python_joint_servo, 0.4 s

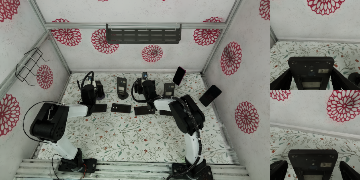R joints 32 119 69 28 16 6, 506 -33 140, 92 25 -31, 27 -96 0, 92. L joints -8 96 39 39 -17 -2, 456 283 150, 95 14 -29, 13 -99 -4, 70. Camera -148 -35 867, 63 5 -78, 6 -100 -2
right.servo_j([0.566, 2.069, 1.209, 0.496, 0.282, 0.105])
right.gripper.move(0.092)
left.servo_j([-0.148, 1.671, 0.685, 0.677, -0.291, -0.030])
left.gripper.move(0.070)

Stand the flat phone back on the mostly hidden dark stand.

right.servo_j([0.567, 2.068, 1.212, 0.507, 0.281, 0.104])
right.gripper.move(0.093)
left.servo_j([-0.143, 1.692, 0.677, 0.694, -0.278, -0.024])
left.gripper.move(0.029)
